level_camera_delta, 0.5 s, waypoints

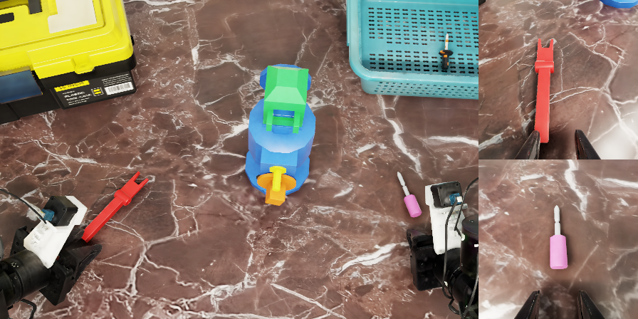R 262 838 250, -14 72 68, 98 1 20, 37. L -239 830 236, 52 64 56, 76 -5 -65, 35. Camera 857, -1 91 41, 100 1 0

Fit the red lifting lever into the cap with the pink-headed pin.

R493496531510496502499 L504504528508496503499
